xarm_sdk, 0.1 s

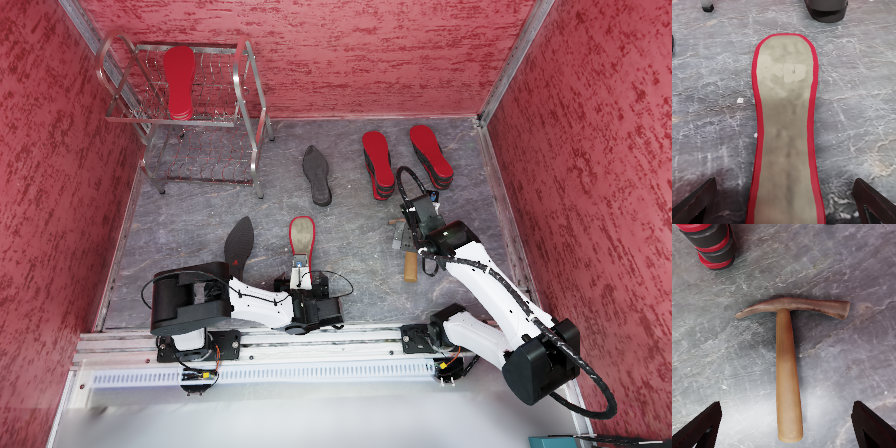R 229 -258 132, 47 -11 -87, -22 -98 1, 94. L 174 49 22, 81 2 -58, 1 -100 -2, 94. Camera -148 -24 955, 46 -2 -89, -4 -100 1
right.set_servo_cartesian([228.6, -258.1, 131.7, 179.5, -29.0, -12.2])
right.set_gripper_position(844)
left.set_servo_cartesian([173.7, 48.5, 21.7, -177.7, -54.3, -1.4])
left.set_gripper_position(844)

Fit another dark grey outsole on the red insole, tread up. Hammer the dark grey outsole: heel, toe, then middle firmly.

right.set_servo_cartesian([228.3, -258.2, 131.6, 179.5, -29.0, -12.2])
right.set_gripper_position(850)
left.set_servo_cartesian([172.9, 47.8, 31.2, -178.7, -54.3, -0.7])
left.set_gripper_position(850)
